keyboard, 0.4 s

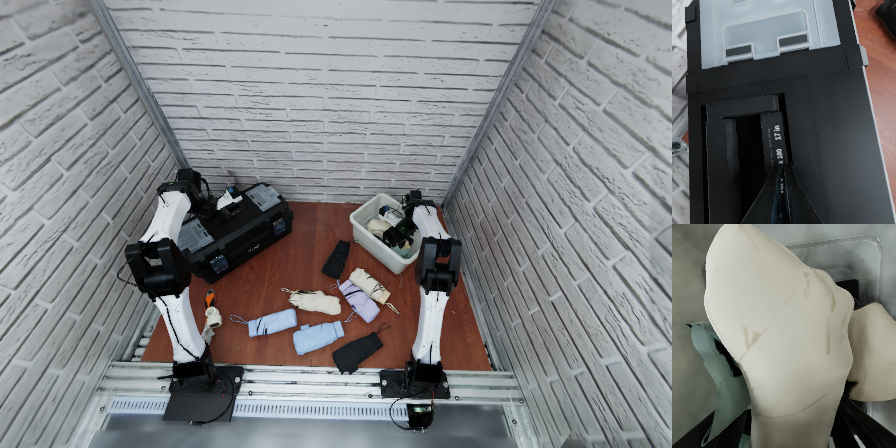R 246 849 613, -28 94 18, 76 10 65, 73. L -374 740 619, 35 86 37, 59 11 -80, 0. Camera 915, 2 78 63, 100 -3 0

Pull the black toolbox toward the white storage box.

L> a20 r19 w20 i2 q2 l9 z57
